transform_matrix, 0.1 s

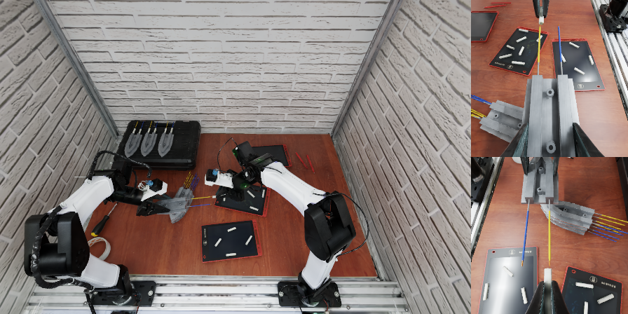R 283 -5 176, -6 69 -72, 100 7 -2, 5. L 256 183 156, 5 -82 -58, -100 -7 2, 42. Camera -134 -58 910, 63 0 -78, 0 -100 1
right matrix: -0.038 0.997 -0.060 0.283 0.720 0.069 0.690 -0.005 0.693 -0.017 -0.721 0.176; gripper: 0.005
left matrix: 0.059 -0.997 0.049 0.256 -0.574 -0.074 -0.816 0.183 0.817 0.020 -0.576 0.156; gripper: 0.042

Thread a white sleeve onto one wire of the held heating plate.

right matrix: -0.044 0.997 -0.059 0.284 0.717 0.073 0.693 -0.004 0.695 -0.012 -0.719 0.176; gripper: 0.000
left matrix: 0.059 -0.997 0.048 0.255 -0.574 -0.073 -0.816 0.183 0.817 0.020 -0.576 0.156; gripper: 0.000
